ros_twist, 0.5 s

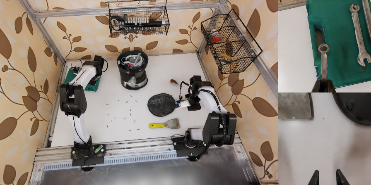R 192 -327 89, 1 0 -100, 100 6 1, 24. L 431 309 125, 26 54 -80, 94 -33 9, 8. Camera -190 -1 956, 52 -2 -86, -8 -100 -2

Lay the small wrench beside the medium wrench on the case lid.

right_twist: {linear: {x: 0.000, y: 0.000, z: 0.000}, angular: {x: 0.00, y: 0.00, z: 0.00}}
right_gripper: {position: 0.024}
left_twist: {linear: {x: 0.112, y: 0.090, z: 0.008}, angular: {x: 0.01, y: -0.03, z: 0.23}}
left_gripper: {position: 0.000}
